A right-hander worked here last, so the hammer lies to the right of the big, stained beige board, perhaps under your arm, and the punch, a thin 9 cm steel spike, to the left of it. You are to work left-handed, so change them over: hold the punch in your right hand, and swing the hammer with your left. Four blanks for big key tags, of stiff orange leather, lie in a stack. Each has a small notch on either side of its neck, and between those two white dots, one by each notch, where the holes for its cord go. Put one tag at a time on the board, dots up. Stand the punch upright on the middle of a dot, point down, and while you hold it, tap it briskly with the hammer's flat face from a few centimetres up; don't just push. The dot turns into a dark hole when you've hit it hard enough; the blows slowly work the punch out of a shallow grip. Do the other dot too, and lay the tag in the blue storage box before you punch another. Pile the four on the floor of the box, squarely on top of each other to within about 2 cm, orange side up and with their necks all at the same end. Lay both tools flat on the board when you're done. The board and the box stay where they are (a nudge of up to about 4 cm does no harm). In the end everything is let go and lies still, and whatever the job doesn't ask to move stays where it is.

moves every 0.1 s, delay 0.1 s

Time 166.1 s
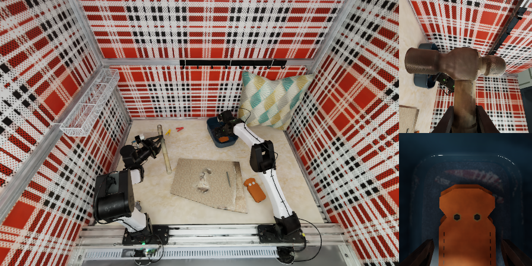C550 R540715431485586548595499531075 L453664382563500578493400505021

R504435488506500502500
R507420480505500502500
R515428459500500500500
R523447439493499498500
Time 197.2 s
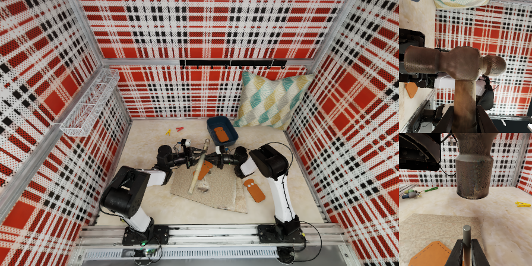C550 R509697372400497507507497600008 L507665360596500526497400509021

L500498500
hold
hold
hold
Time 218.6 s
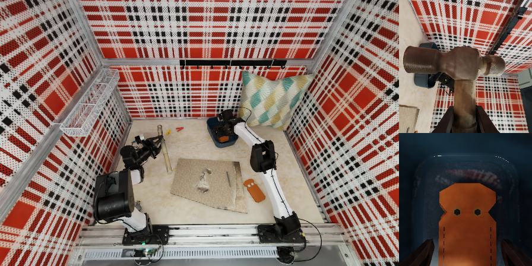C550 R540714431485586548595499532075 L453664382563499578493400505021

hold
R500491500502500500500
R499484500503500501500
R500466498505500501500
R502452496507500502500
R507449482503500501500
R512453469499500499500
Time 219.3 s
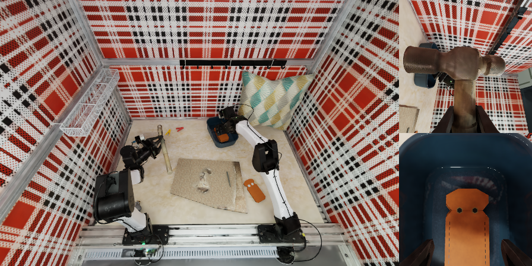C550 R541701430483583553595499531075 L453664382563499578493400505021

R519472448491499496500
R526492430484498494500
R530508418479498492500
R530513414478497492500
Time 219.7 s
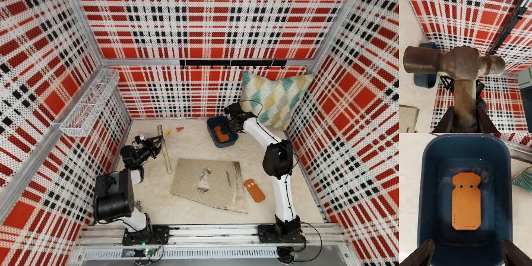C550 R547690412485588546595499532075 L453664382563499578493400505021

R530515415479496492500
R531516414480496493500
R530520415481496493500
R531523416483496494500
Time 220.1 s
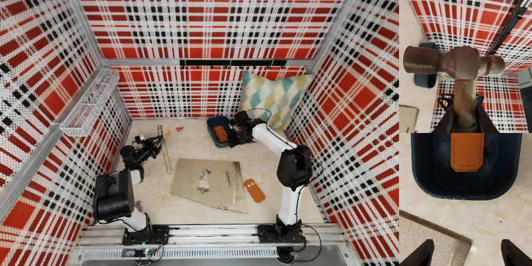C550 R556691387490595530594499535075 L453664382563499578493400505021

R531527417484496494500
R532528417485496494500
R531527419485496494500
R530527420486496494500
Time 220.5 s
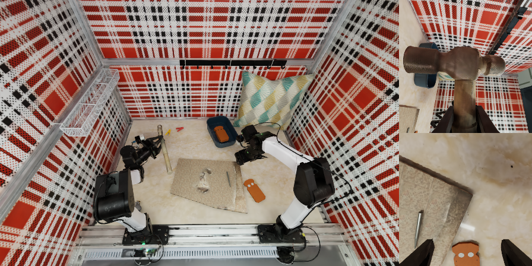C550 R566697361494598517593499538075 L453664382563499578493400505021

R530527420486497494500
R531527419485497494500
R526522434487497495500
R521518447488497495500
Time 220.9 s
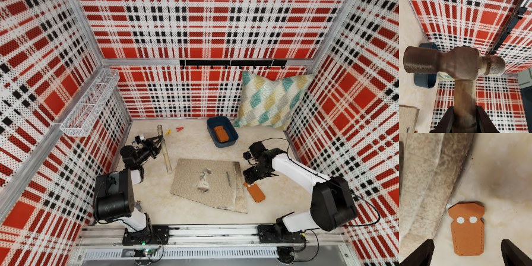C550 R574703339497600508592499540075 L453664382563499578493400505021

R514513466490498496500
R510511477491498496500
R508509483492499497500
R507509484492499497500
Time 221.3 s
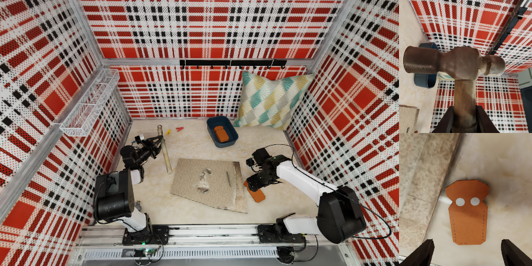C550 R576704335498600507591499541075 L453664382563499578493400505021

R507509484492499497500
R507509484492499497500
R506508486493499497500
R504506490495500497500
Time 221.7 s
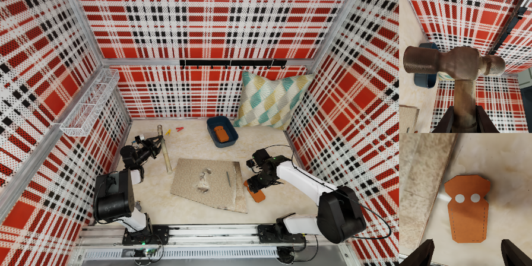C550 R577705332499600504591500542075 L453664382563499578493400505021

R503504494496500498500
R501503497
R500502499
hold
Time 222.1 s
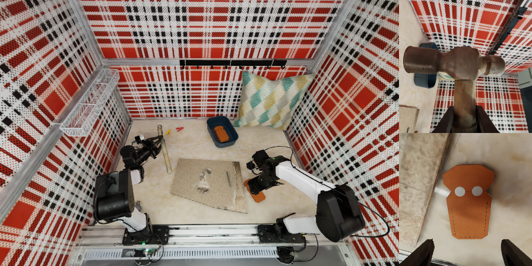C550 R577706331500600500591500542075 L453664382563499578493400505021

hold
hold
R500506504501499500506
R499514507501498500506
R498523510501497500500
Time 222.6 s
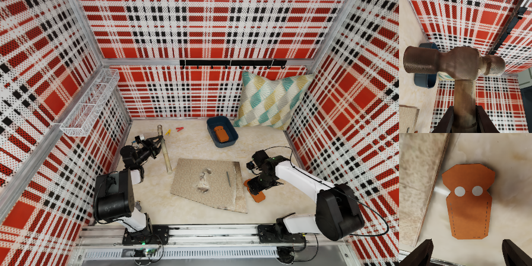C550 R577708331500600499591500542080 L453664382563499578493400505021

R497528512502495500500
R497525513503496501500
R497519512504497501500
R497512511505498501500
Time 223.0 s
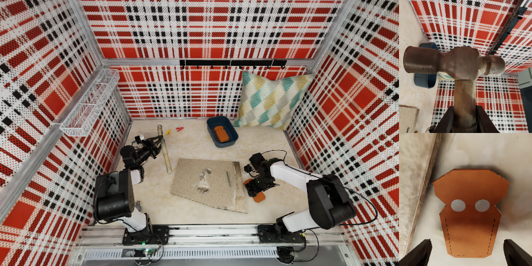C550 R577716331501600496589500545080 L453664382563499578493400505021

R498508509505499501500
R499505507504499501500
R499503506
R499501505
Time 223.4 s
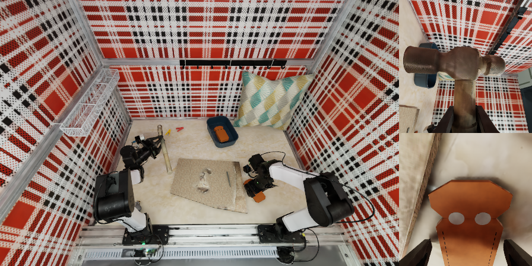C550 R577718333501600499589500545080 L453664382563499578493400505021

R499501504
R500501503
R500501503
R500501502
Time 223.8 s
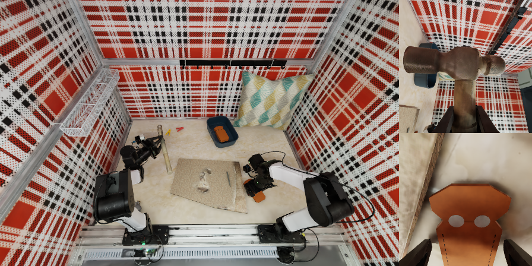C550 R577718333500600500589500546080 L453664382563499578493400505021

hold
hold
hold
hold
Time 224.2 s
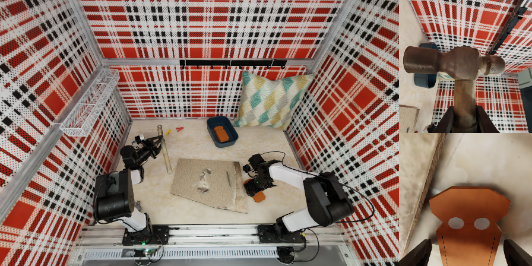C550 R577718334500600501589500546080 L453664382563499578493400505021

R500500500500501500495
R500500500499500500495
R500500500499500500492
R500500500500500500492
R500499500500500500492
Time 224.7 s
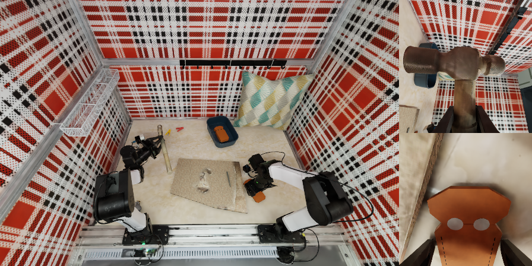C550 R577719334500600500589500546070 L453664382563499578493400505021

R499498501500500500492
R499498501500500500492
R499498501500500501492
R499498501500500501495
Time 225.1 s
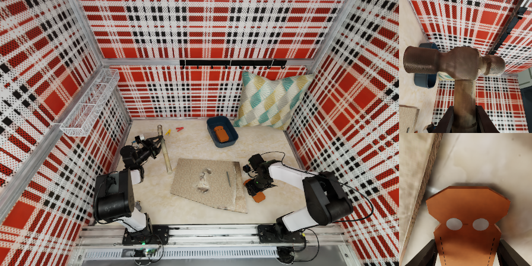C550 R577719334501600500589499546064 L453664382563499578493400505021

R499498501500500501495
R499498501500500500506
hold
hold
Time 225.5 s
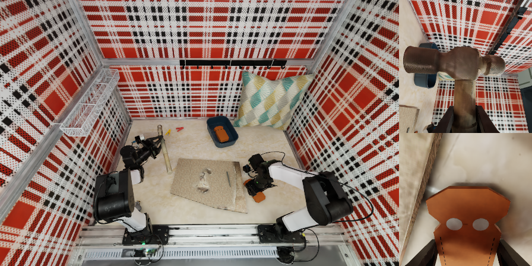C550 R577718333501600500589500546064 L453664382563499578493400505021

hold
R499492500
R500484500
R500466501
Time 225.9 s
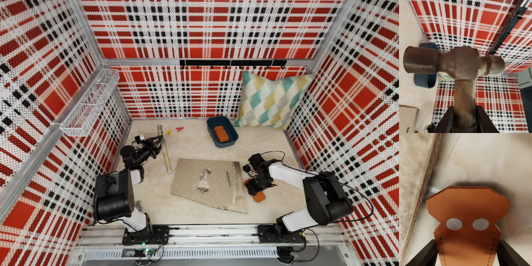C550 R577717334501600499589500546064 L453664382563499578493400505021

R499451500
R485452505501508500500
R471463506499515500500
R450483510497526499500
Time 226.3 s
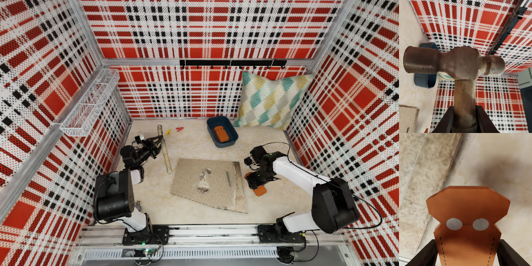C550 R572702339499600504591499542064 L453664382563499578493400505021

R436498516495535499500
R428506522496543499500
R426506527498547500500
R426504529500549500500
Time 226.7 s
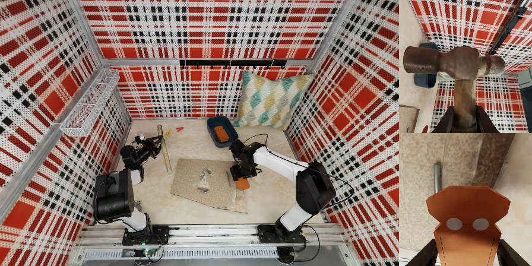C550 R549702346501600500599499514064 L453664382563499578493400505021

R426503528500549500500
R426504527499549500500
R427505524498549499500
R434509521497546498500
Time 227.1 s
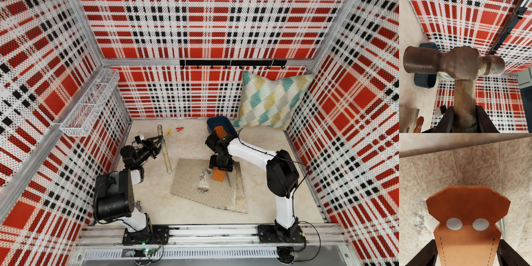C550 R521702358499600503596502471064 L453664382563499578493400505021

R442512517496543497500
R467523505495532496500
R488532496495522495500
R504532489495513494500
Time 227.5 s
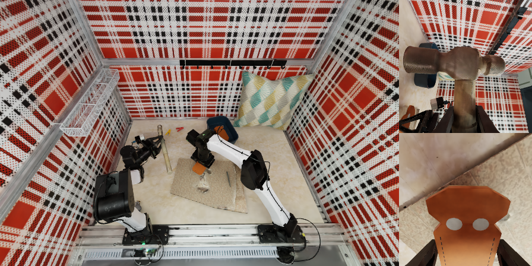C550 R504706364498600502581503441064 L453664382563499578493400505021

R504528493497507496500
R500523496499504498500
R499520497
R498516498
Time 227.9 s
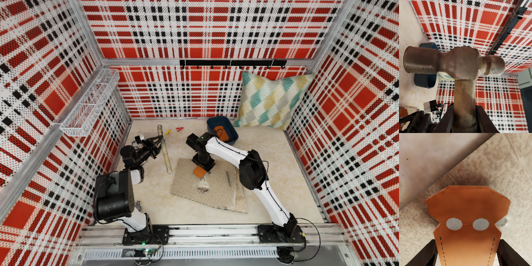C550 R505711363501600500577499437064 L453664382563499578493400505021

R498513498
R498510498
R499510497
R500510497
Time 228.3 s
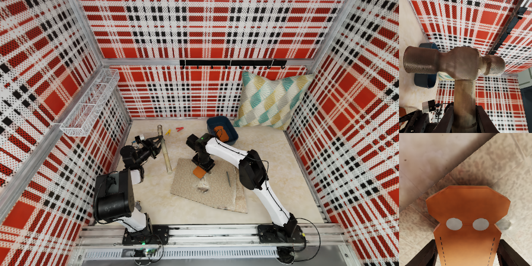C550 R505712364500600500577500436064 L453664382563499578493400505021

R500510496
R500509496
R500508497
R500505499
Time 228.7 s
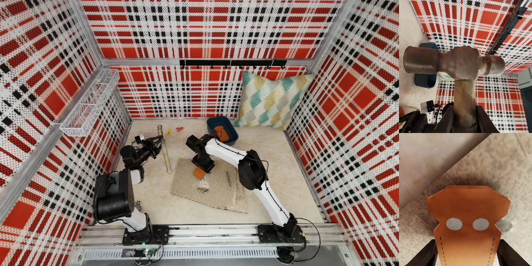C550 R505714363501600500577499436064 L453664382563499578493400505021

hold
hold
hold
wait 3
R501499500500500499514
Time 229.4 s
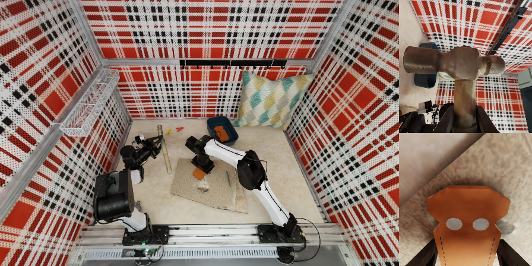C550 R505714362501600500577499436064 L453664382563499578493400505021

R501499500500500499513
R501499500500500500508
hold
hold
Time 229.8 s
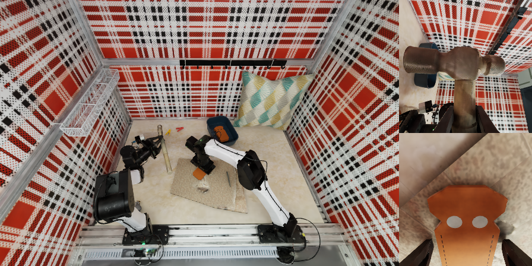C550 R505714363502600500577499436076 L453664382563499578493400505021

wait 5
R500492500
R500485500
R504471499500497500500
R507460498502494500500
R527467491504482499500
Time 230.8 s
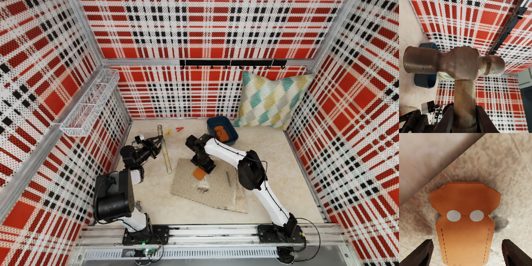C550 R506711362503600499578497437076 L453664382563499578493400505021

R546472485507472499500
R558476482510462500500
R555479492514457504500
R550486499516455506500
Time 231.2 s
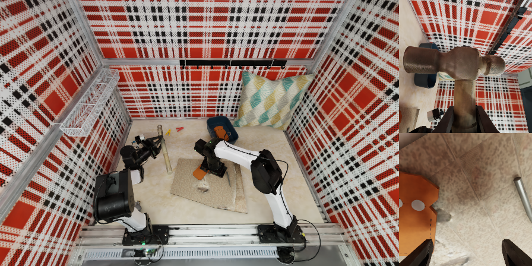C550 R526707350509600500593492463076 L453664382563499578493400505021

R547492500516454505500
R533492504515461505500
R520491508514468505500
R504490514512479505500
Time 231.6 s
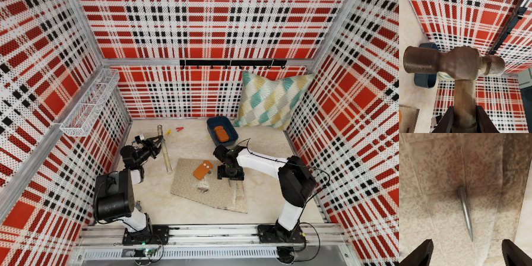C550 R543707345505599509600495499076 L453664382563499578493400505021

R497491514509487505500
R494491513507493504500
R495492511506496504500
R496492509505497503500
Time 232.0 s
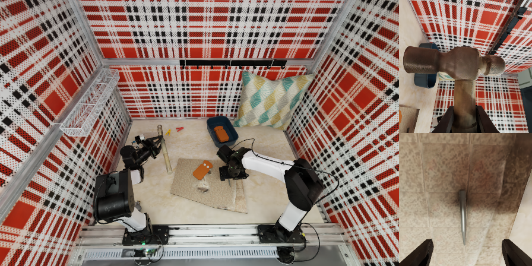C550 R543707347503599513600496509076 L453664382563499578493400505021

R497492508505498503500
R497492507504499503500
R498494505503500502500
R499497503
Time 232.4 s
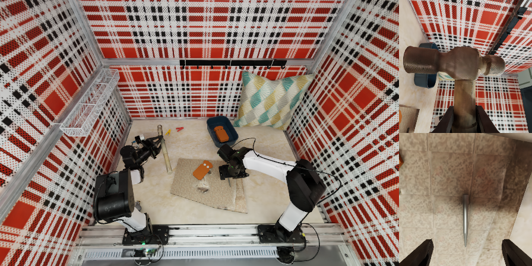C550 R543705348500599517599498510076 L453664382563499578493400505021

hold
hold
hold
R499504502497500500460
R499507504494500500460
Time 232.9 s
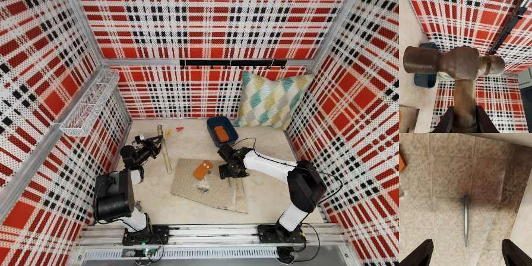C550 R543705349500599517599498510057 L453664382563499578493400505021

R497515508489500499465
R495524510483500499485
R496528505483499499492
R498527498485499499500
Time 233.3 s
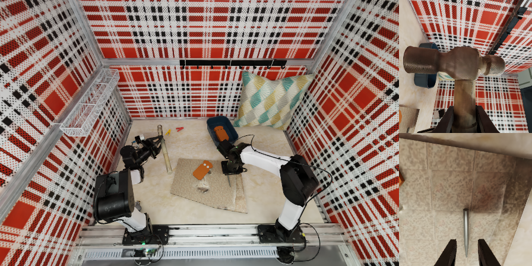C550 R542709355501600510600498508023 L453664382563499578493400505021

R498521491489498500500
R496518492492498500500
R496515494494499501500
R497515495495499500500
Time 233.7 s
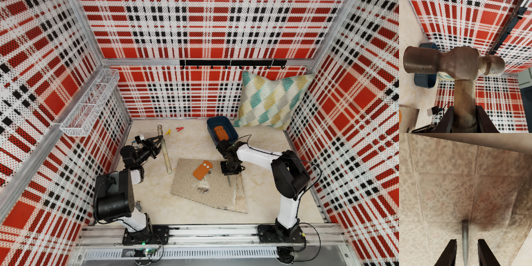C550 R542713354501600504600498510023 L453664382563499578493400505021

R497513495496500500500
R498512494496500500500
R499512494495500500500
R499512493495500500500
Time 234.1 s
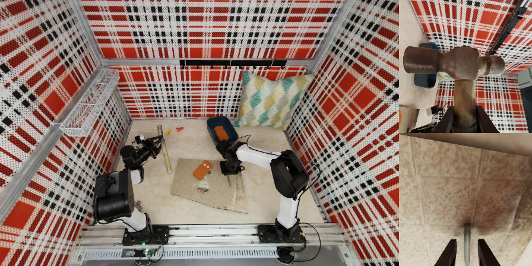C550 R542713355500600505600499510023 L453664382563499578493400505021

R500512492495500499500
R500512492495500499500
R500510493495500499500
R500507494496500500500
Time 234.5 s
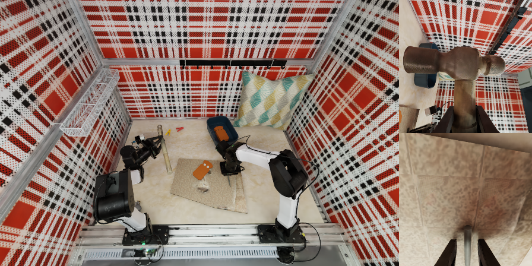C550 R542715354501600502600499510023 L453664382563499578493400505021

R500502496
R500501497
R500501497
R500501497
R500501497
R500501497
R500501497
R501501498
R501501498
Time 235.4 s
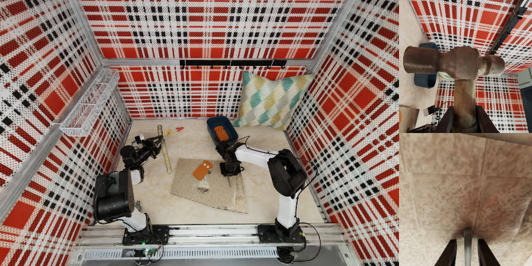C550 R542715354500600501600499510022 L453664382563499578493400505021

R501501498
R501501498
R501501499499500499478
R501501499499500499478
R502501500500500499493
R502501500500500499493
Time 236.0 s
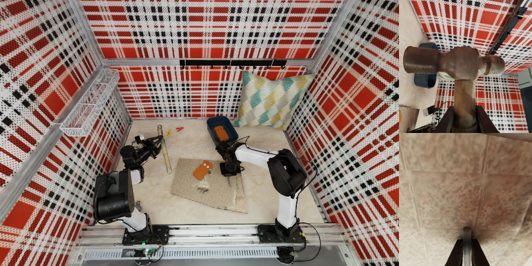C550 R541715353500600500600500510008 L453664382563499578493400505021

R501501500500500499494
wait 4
R496490502501495502493
R492480505502491504493
R480460515512483514494
R467441528523478524493
R463425533533474533494
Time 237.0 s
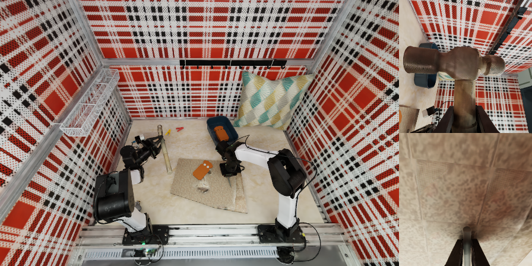C550 R540713353496600500598504521008 L453664382563499578493400505021

R463414532539473538494
R466418530541474538493
R466424530541474537493
R464433527541474536493
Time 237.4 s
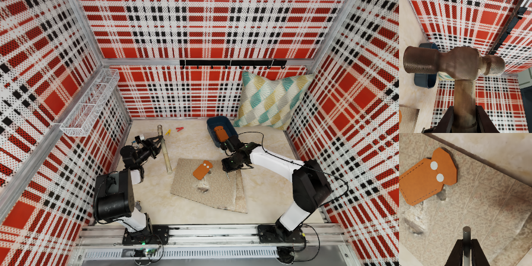C550 R535697356463591521586525545008 L453664382563499578493400505021

R463436525541473535493
R464435522542473535493
R464430522544473536493
R467427520545474537493
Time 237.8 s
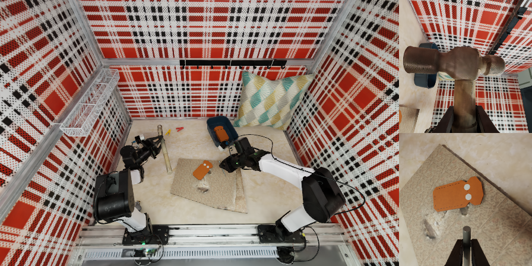C550 R529694359436571528566533568008 L453664382563499578493400505021

R469424517546474537493
R471422514546474536493 L509497497500503500490
R474423511547474535493 L518494494500505500490
R477432507545474533493 L539489487500511500490
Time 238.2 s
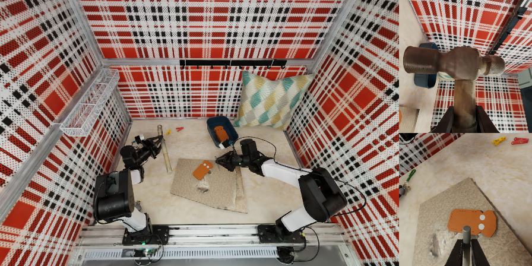C550 R523685363413541528541528587008 L454664382564500577493400505021

R481439502543475532493 L557484480500517500490
R484449503539478528493 L568482475500520500490
R487456503535480525493 L569483475499521500490
R489469506529485520493 L567485476498521500490
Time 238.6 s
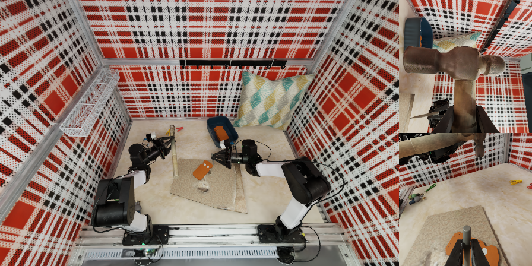C550 R518685366402515516518516597008 L474659375578498563494400504021

R489477509524489517493 L566483478498520500490
R490480509521493513493 L560485479499518500490
R492482507519496511493 L555487479500517500490
R493483504517497509493 L543495480500514500490
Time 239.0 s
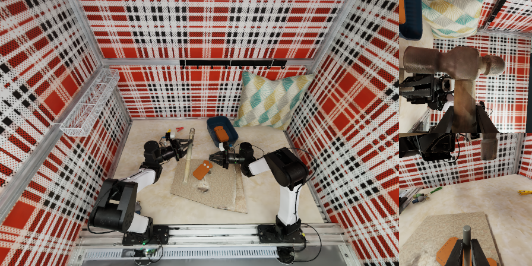C550 R515691368401506509510512599008 L495656367590499543496400507021

R493486503516497507493 L535501481500511500490
R495487503513498506493 L530508482499510500490
R496487502512498505493 L529513482499509501490
R496483502512499505493 L523515485500507500490
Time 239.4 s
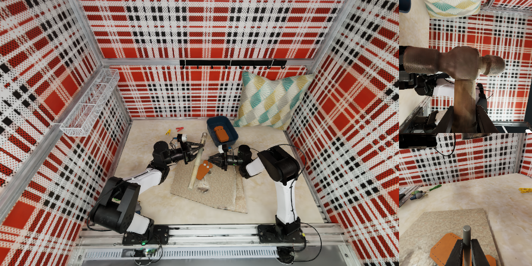C550 R515697369401506508509511599008 L506656360595499531497400508021

R496481502512499505493 L517514488500505500490
R496476503513499506493 L509511494
R496474503513499506493 L504508498
R496472503513499506493 L502505500
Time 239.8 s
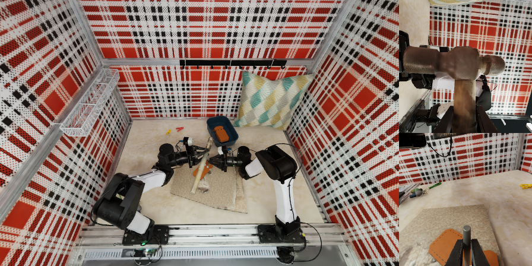C550 R515700368401506508509512599008 L510658357597499526497400508021

R496471503513499506493 L502505500
R496472503512499506493 L502506500
R496472503512499505493 L502507500
R497475502511499505493 L502506500
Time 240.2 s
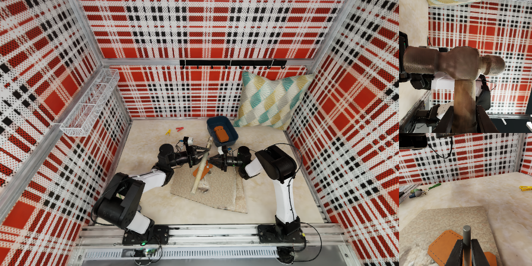C550 R514698369400504509509509599008 L510658357596498526496400507021

R498479500509499504493 L501505500
R498482499507499503493
R499486499505499502493
R499489500503500501493
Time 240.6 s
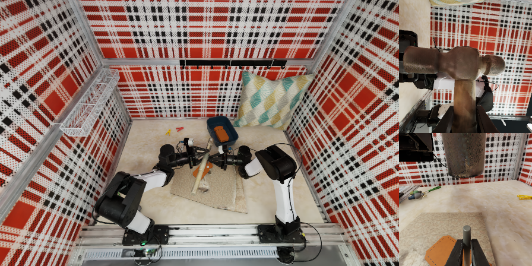C550 R514695369400501507508504600008 L510660357596499527497400508021

R500493501
R500497501
hold
R500502501
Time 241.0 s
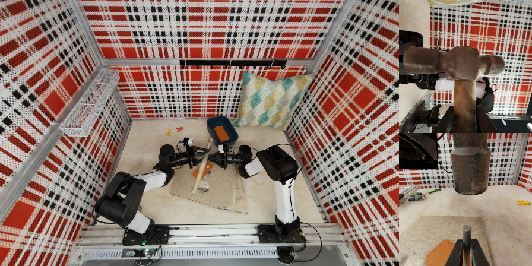C550 R513692369400500507507501600008 L510660357596499527497400508021

R500502501
R500502501
R500502500
hold
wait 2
